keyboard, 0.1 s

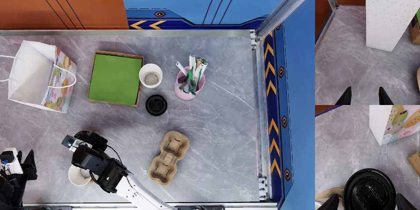R -267 999 -8, -59 72 37, 54 1 84, 79. L -472 1000 -42, -6 58 81, 100 0 7, 38. Camera 1152, 0 99 14, 100 0 0

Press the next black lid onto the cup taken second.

R> d26 r9 w12 i1 e3 j1
